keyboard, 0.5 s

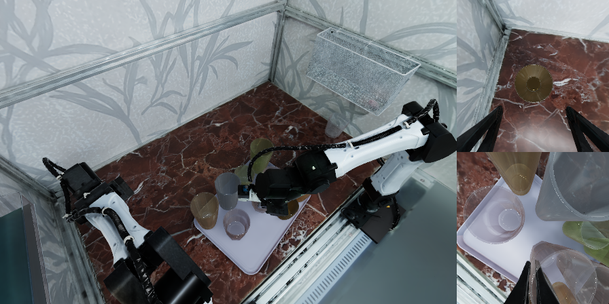R 103 647 282, -38 92 11, 4 -10 99, 10. L -370 625 283, -42 82 38, 67 0 75, 94. Camera 759, 0 80 60, 100 0 0

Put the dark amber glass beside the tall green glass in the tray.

R> d1 f1 x5 L> f1 s1
